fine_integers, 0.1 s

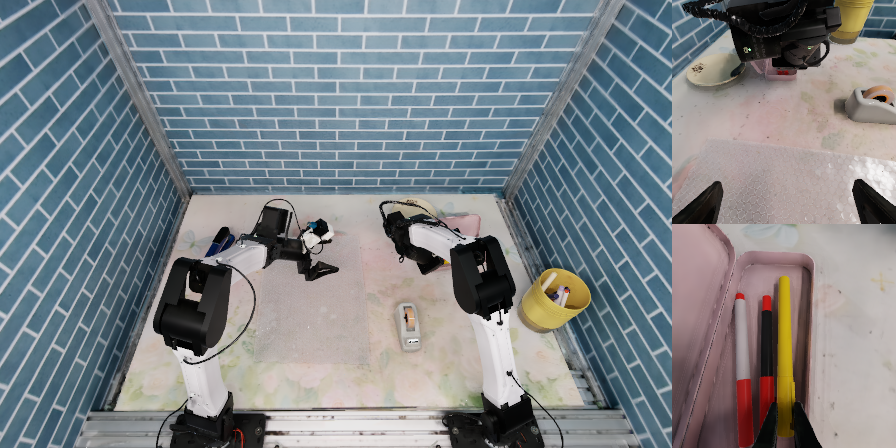R 436 -262 32, 20 -68 -70, -97 -25 -3, 11. L 393 59 127, 16 -89 -44, -98 -18 1, 93. Camera -131 50 887, 64 0 -77, 0 -100 0
43595,-26247,3228,20061,-15664,8661,1105,39273,5904,12738,16999,-14019,10504,9317

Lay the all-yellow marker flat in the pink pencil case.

43007,-26323,2895,20049,-15414,8297,588,39276,5905,12756,17007,-14010,10505,9337
